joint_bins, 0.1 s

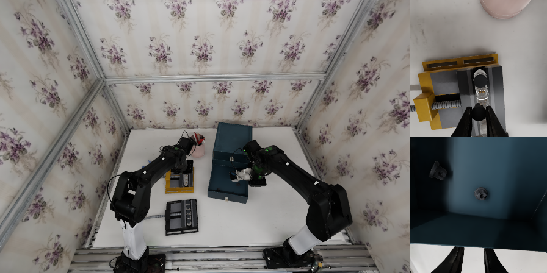R joints 21 94 75 -67 0 -67, 283 -189 124, 9 4 -100, 100 -3 9, 24. L joints -26 111 85 -48 -4 -18, 389 130 81, 28 -4 -96, -13 -99 1, 15. Camera -114 34 904, 66 -2 -75, -5 -100 -2

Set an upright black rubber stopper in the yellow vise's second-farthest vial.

128 128 128 128 128 128 69 128 128 129 127 128 128 0
